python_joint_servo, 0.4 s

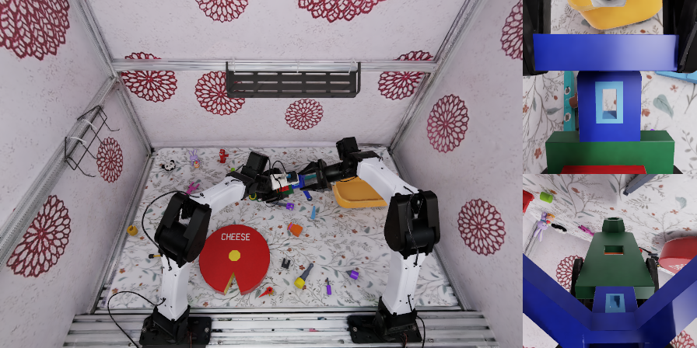R joints 9 117 96 -46 -57 94, 426 -91 173, 8 86 -50, -93 -12 -36, 48. L joints -29 118 88 -14 27 51, 436 -29 122, 33 -71 -63, -92 -11 -36, 60. Camera -129 61 885, 64 -1 -77, -1 -100 0
right.servo_j([0.149, 2.038, 1.674, -0.795, -1.002, 1.644])
right.gripper.move(0.048)
left.servo_j([-0.514, 2.064, 1.527, -0.248, 0.464, 0.894])
left.gripper.move(0.060)

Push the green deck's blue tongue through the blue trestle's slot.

right.servo_j([0.131, 2.037, 1.707, -0.858, -1.001, 1.610])
right.gripper.move(0.036)
left.servo_j([-0.514, 2.060, 1.530, -0.250, 0.457, 0.891])
left.gripper.move(0.048)
